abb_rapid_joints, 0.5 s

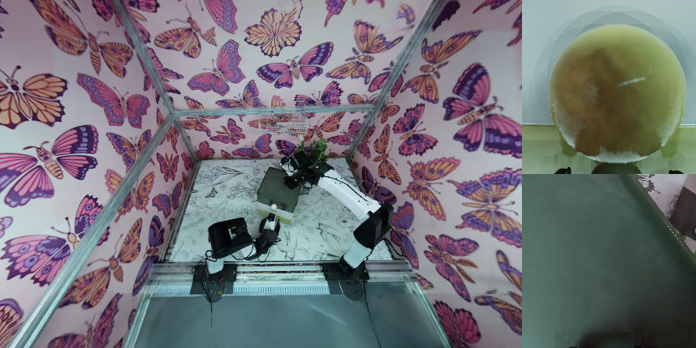R joints 35 100 100 -58 1 0, 366 -58 222, 43 29 -85, 56 -83 0, 31. L joints -68 109 23 61 -43 -17, 243 19 39, 88 -34 -32, -36 -93 0, 51. Camera -113 69 877, 63 1 -77, -1 -100 -3
T_ROB_R: MoveAbsJ [34.6,100.3,99.5,-57.8,1.0,0.0], vmax, fine, tool0;
T_ROB_R: g_MoveTo 31.3;
T_ROB_L: MoveAbsJ [-67.5,109.2,22.6,61.2,-43.2,-17.1], vmax, fine, tool0;
T_ROB_L: g_MoveTo 50.8;

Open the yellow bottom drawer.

T_ROB_R: MoveAbsJ [34.4,99.4,97.0,-58.6,0.5,-0.5], vmax, fine, tool0;
T_ROB_R: g_MoveTo 30.3;
T_ROB_L: MoveAbsJ [-66.9,109.6,22.6,61.8,-42.1,-16.1], vmax, fine, tool0;
T_ROB_L: g_MoveTo 49.9;
